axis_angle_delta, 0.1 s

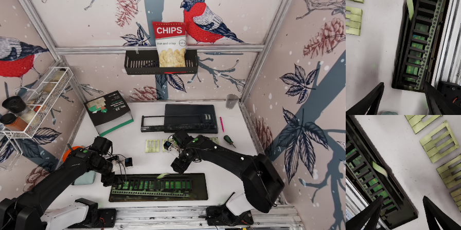R 218 -91 92, 12 26 -96, 83 -56 -5, 75. L 168 198 89, 5 -36 -93, -98 -19 2, 75. Camera -131 -52 874, 65 -1 -76, -2 -100 0

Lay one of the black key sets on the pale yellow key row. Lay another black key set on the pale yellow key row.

right position: -3.4 -0.1 -0.2; rotation: 0.24 -0.17 0.95 16.6; gripper: 7.4
left position: -1.3 -1.4 -0.5; rotation: -0.41 -0.05 -0.91 6.0; gripper: 7.4
